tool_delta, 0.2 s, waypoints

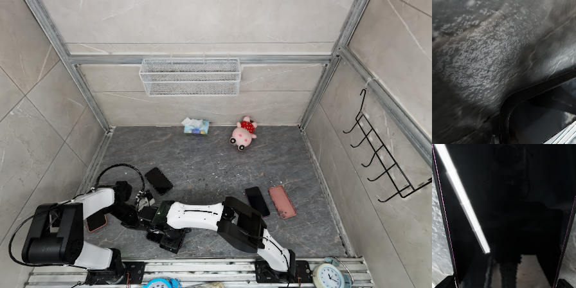R -148 863 229, 1 100 -1, 31 1 95, 72. L -281 872 272, 51 84 -19, 81 -54 -24, 12. Camera 888, 0 77 64, 100 0 0

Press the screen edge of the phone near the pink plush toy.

R488501519500494500499 L500486522505500506499
